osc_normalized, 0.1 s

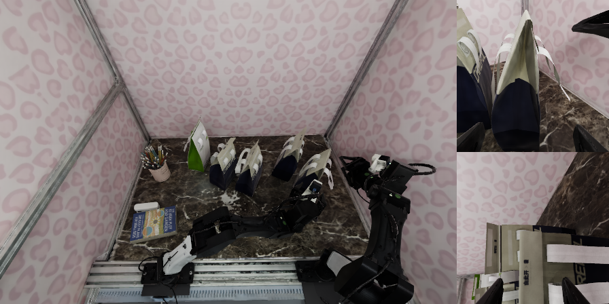R 318 -389 286, 90 21 -38, -27 -42 -87, 52. L 254 -274 197, 78 -59 -18, -60 -80 1, 81. Camera -110 57 893, 64 0 -77, -1 -100 -1

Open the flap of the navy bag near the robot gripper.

[-0.005, -0.015, 0.011, 0.086, -0.039, 0.018, -0.20, 0.015, -0.011, 0.011, 0.000, 0.000, 0.000, -0.80]
